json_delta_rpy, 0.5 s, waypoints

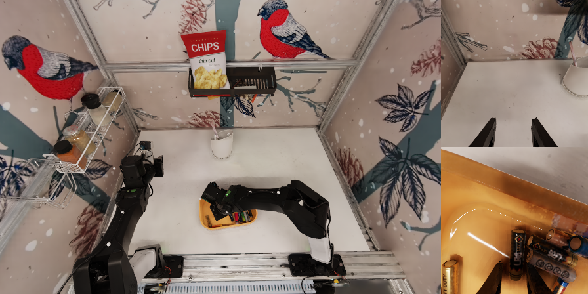R 215 56 16, 25 14 -96, 47 -88 -1, 24. L 366 323 213, 92 -6 -39, -6 -100 1, 37. Camera -109 55 858, 63 0 -77, -1 -100 -1

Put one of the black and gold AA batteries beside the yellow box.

{"right": {"position": {"x": -2.5, "y": -1.7, "z": 19.0}, "rotation": {"roll": 0.2, "pitch": -0.2, "yaw": -0.2}, "grip": 0.08}, "left": {"position": {"x": 0.0, "y": 0.0, "z": 0.2}, "rotation": {"roll": 0.0, "pitch": -0.1, "yaw": 0.0}, "grip": 0.43}}
